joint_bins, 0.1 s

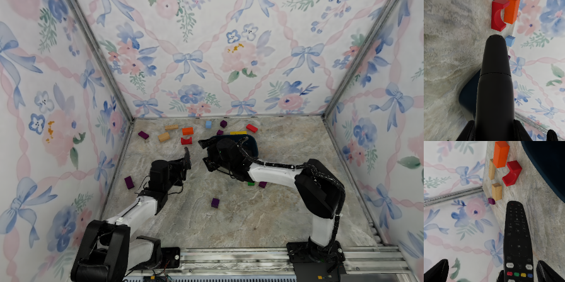R joints 48 110 72 15 3 100, 380 105 160, 65 64 -41, -41 -16 -90, 80. L joints -13 70 24 20 10 -101, 342 194 124, 82 -38 -44, 49 7 87, 37. Camera -118 68 882, 61 0 -80, -3 -100 -2

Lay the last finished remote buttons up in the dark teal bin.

128 128 128 128 128 128 215 128 127 129 132 133 127 0
